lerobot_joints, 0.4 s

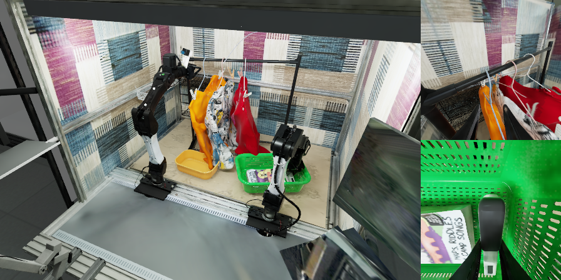R joints -12 92 56 -43 -8 -36, 306 -348 51, 20 8 -98, 41 -91 0, 25. L joints 1 78 107 -29 24 7, 387 239 545, 92 -40 -2, -40 -91 -12, 35. Camera -884 -374 969, 78 33 -53, 39 -92 0
{"right_j1.pos": -11.9, "right_j2.pos": 91.7, "right_j3.pos": 56.5, "right_j4.pos": -43.4, "right_j5.pos": -7.5, "right_j6.pos": -35.8, "right_grip.pos": 28, "left_j1.pos": 1.0, "left_j2.pos": 78.0, "left_j3.pos": 106.5, "left_j4.pos": -28.5, "left_j5.pos": 24.4, "left_j6.pos": 7.0, "left_grip.pos": 40}

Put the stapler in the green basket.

{"right_j1.pos": -12.6, "right_j2.pos": 91.4, "right_j3.pos": 54.6, "right_j4.pos": -41.1, "right_j5.pos": -9.3, "right_j6.pos": -36.8, "right_grip.pos": 49, "left_j1.pos": 1.0, "left_j2.pos": 78.0, "left_j3.pos": 106.5, "left_j4.pos": -28.5, "left_j5.pos": 24.4, "left_j6.pos": 7.0, "left_grip.pos": 39}
